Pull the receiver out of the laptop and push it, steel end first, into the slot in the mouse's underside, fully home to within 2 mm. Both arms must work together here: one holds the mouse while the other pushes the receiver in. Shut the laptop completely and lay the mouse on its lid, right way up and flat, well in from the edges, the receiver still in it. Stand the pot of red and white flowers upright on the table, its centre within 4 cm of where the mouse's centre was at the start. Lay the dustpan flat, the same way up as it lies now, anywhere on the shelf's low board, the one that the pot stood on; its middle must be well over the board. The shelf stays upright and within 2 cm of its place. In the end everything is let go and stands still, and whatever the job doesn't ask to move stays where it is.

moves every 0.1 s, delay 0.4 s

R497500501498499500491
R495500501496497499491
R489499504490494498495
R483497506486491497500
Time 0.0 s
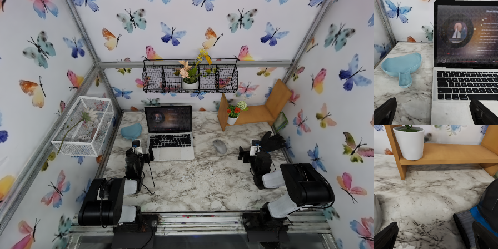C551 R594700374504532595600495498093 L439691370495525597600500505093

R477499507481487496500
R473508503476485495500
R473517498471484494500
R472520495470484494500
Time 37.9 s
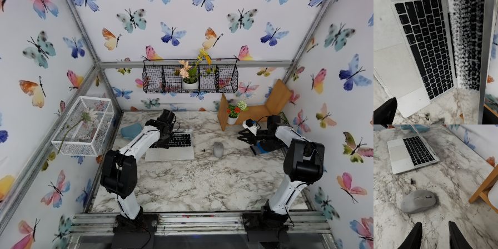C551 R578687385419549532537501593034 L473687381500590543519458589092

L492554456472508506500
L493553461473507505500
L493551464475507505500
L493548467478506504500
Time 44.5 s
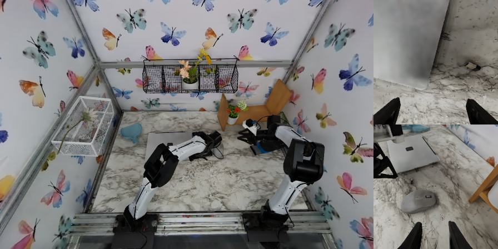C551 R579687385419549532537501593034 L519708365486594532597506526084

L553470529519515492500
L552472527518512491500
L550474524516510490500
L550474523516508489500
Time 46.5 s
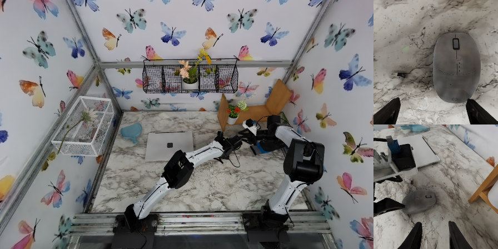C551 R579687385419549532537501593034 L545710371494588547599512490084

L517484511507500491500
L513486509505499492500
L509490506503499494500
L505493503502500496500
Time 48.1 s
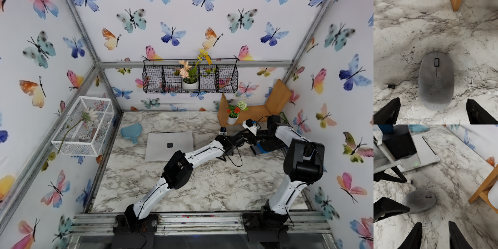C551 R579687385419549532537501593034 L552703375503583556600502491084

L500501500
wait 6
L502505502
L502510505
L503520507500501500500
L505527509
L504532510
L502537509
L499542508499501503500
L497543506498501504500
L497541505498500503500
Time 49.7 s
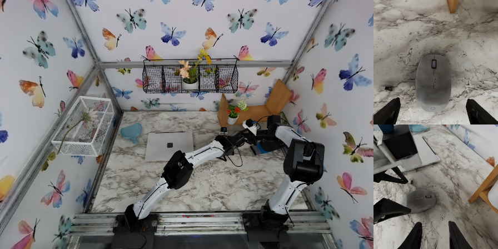C551 R579687385419549532537501593034 L553703376506582557600500490084

L498536506498500503500
L498535506
L498536505498500503500
L497535505498500503500
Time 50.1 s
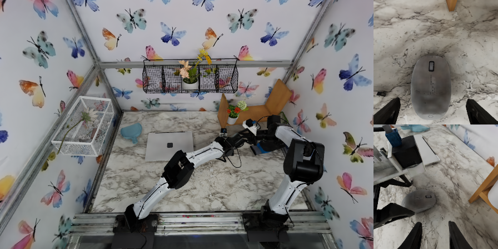C551 R579687385419549532537501593034 L554707377506582557599500490084

L496532504498500503500
L496531503498500503500
L495530503498500503500
L496528503498500503500
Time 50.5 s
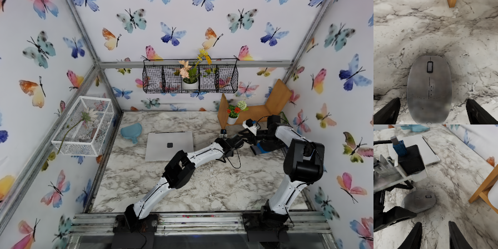C551 R579687385419549532537501593034 L554710377507582557599500489084

L496527503498499503491
L496525503498499503491
L496523503498499503482
L497514502499500502482
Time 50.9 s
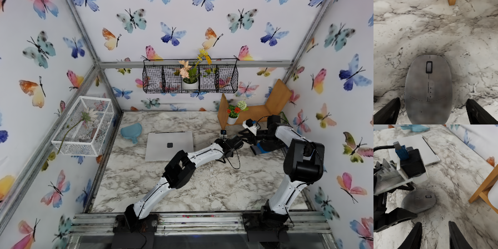C551 R579687385419549532537501593034 L554712377507582557599499489084

L500503502500500500482
L501497501501500499482
L501497501501500499491
L501497501501500499491
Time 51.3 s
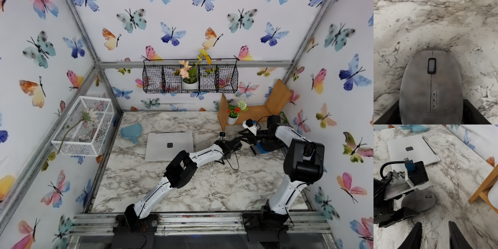C551 R579687385419549532537501593034 L553718378504583556599502490066

L500497500501500500491
L500497500
L500497500
L500497500
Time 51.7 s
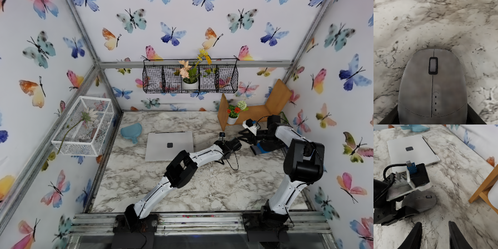C551 R579687385419549532537501593034 L553719378504583555599502490062

L500498500
L500497500
L500498500
L500498500
L500498500
L500498500
L500498500
L500498500
L500498500
L500492500
L500487500
L499473499500500498490
L499459500500499496490
L496453499501498489490
L493447500501497482490
L489449499501496475490
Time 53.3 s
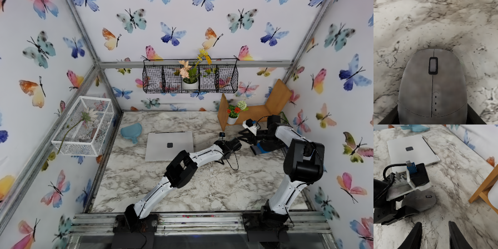C551 R579687385419549532537501593034 L552719378503583555599503490062

L491456502502494470490
L494465503502494467490
L497469502502495465490
L500467501502495463490
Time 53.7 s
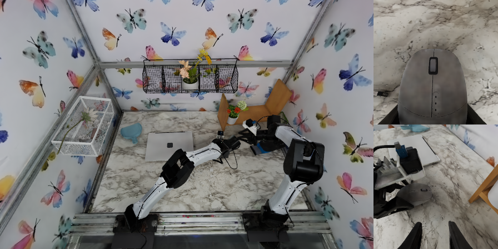C551 R579687385419549532537501593034 L548711376505584555600500490062

L502462502503495462490
L503457504504495462490
L503456504504496462490
R497501499 L501457503504496462490
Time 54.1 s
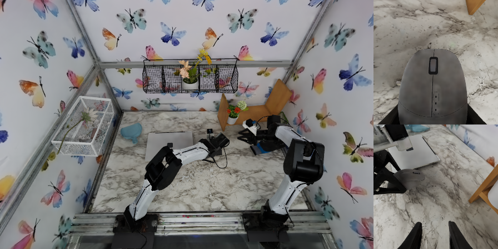C551 R579687385419549532537501593034 L540705374519581556598478498062

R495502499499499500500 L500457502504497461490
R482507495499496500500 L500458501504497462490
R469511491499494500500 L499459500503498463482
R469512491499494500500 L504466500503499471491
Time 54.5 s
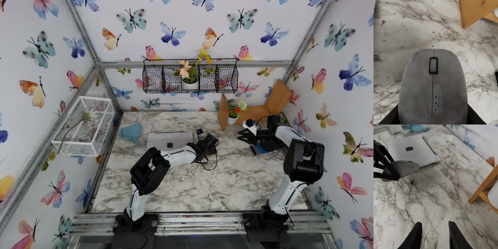C551 R579687385419549532537501593034 L534700373535573559588453505062

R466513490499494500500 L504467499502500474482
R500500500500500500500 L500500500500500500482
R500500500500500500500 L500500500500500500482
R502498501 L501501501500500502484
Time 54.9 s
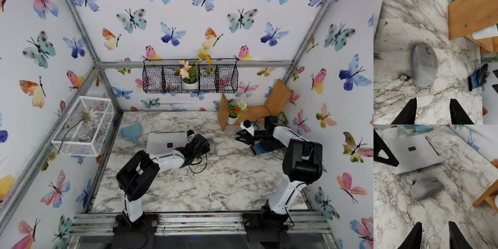C551 R574688383417549528533502594034 L529694372550559563571430509041

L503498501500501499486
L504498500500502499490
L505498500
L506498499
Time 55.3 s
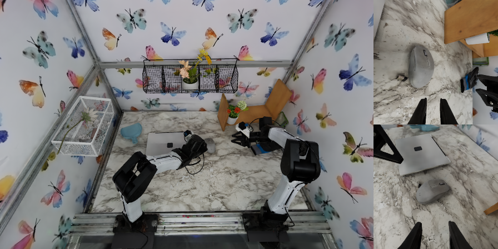C551 R570690382417549526531502595034 L528692373551556565566426511012

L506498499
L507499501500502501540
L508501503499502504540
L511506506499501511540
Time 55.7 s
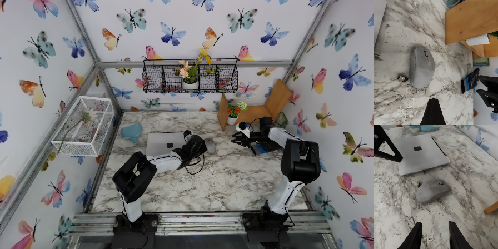C551 R570690382417549526531503595034 L528692373551556566567426511000

L512514508497500519537
L512520508497499525529
L509524508496497529511
L504527507495496531500
L501529507495496533500
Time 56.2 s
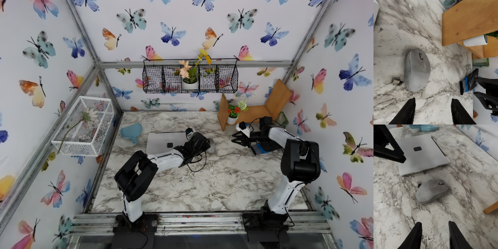C551 R570690382417549526531503595034 L532690376548558566571430510064

L498530507495496533500
L496529506495496533500
L490525501495497526500
L489523500495497525500
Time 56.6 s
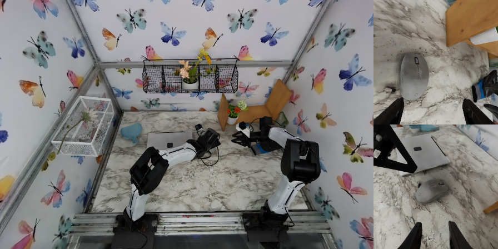C551 R570690382417549526531503595034 L539692380535567565583445511075

L488522499495497523500
L494519502496497522500
L492520499496497520500
L490520497496498519500
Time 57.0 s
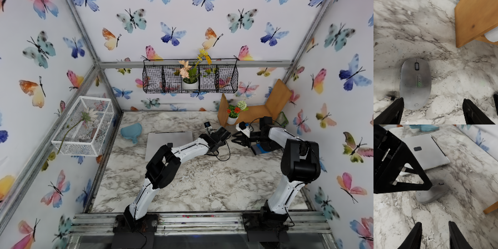C551 R570690382417549526531503595034 L542697383516575564594469514075

L490518497496498518500
L491517499497498518500
L491516499497498516500
L489517496497498514500
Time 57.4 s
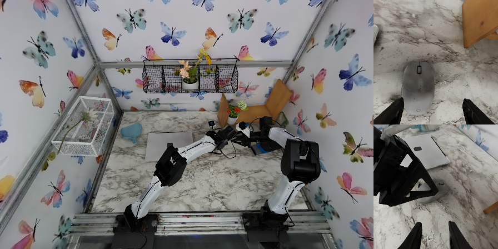C551 R570690382417549526531503595034 L545698385504577563597482515075

L487516494496498513500
L488513495497498510500
L490512496498498508500
L490512495498499507500
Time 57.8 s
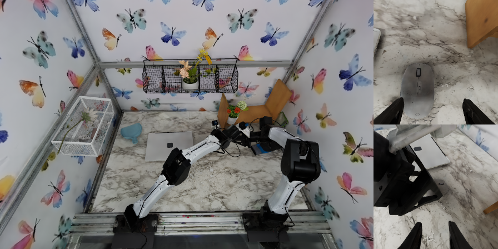C551 R570690382417549526531503595034 L546699387497578563598490516075

L492512496498499506500
L493511497499499505500
L495510498499499504500
L497507499
